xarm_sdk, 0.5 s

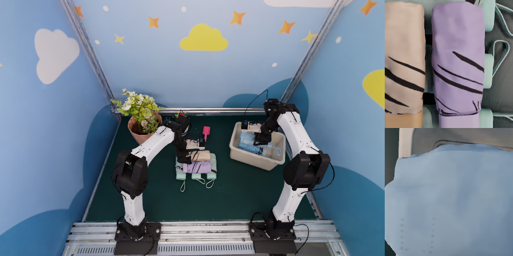R 379 -273 210, 11 18 -98, 96 -29 5, 51. L 325 72 149, -1 -40 -92, -100 -1 1, 90. Camera -131 66 898, 65 -1 -76, -1 -100 1
right.set_servo_cartesian([378.6, -273.0, 209.8, 176.8, -12.0, 73.9])
right.set_gripper_position(462)
left.set_servo_cartesian([324.6, 72.2, 149.4, 179.1, -23.5, -88.9])
left.set_gripper_position(821)

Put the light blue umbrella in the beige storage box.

right.set_servo_cartesian([439.4, -303.3, 104.0, 174.3, -14.7, 69.3])
right.set_gripper_position(83)
left.set_servo_cartesian([325.1, 72.5, 149.1, 179.2, -23.4, -88.9])
left.set_gripper_position(825)
